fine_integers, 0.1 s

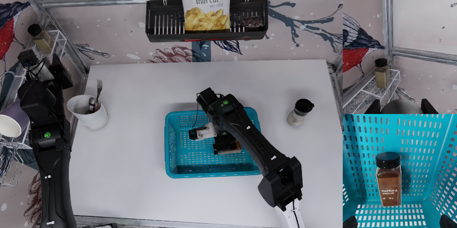R 370 -75 128, 8 -11 -99, 99 16 6, 86. L 446 433 478, 94 35 -2, 35 -94 2, 42. Camera -1 -2 1057, 44 12 -89, 6 -99 -10
37035,-7533,12773,19555,22894,-424,8644,44559,43323,47757,-20523,-3908,-20283,4220

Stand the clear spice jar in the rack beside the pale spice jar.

36160,-7832,11422,19254,23197,-1654,8636,45050,43697,47648,-20523,-4073,-20213,0
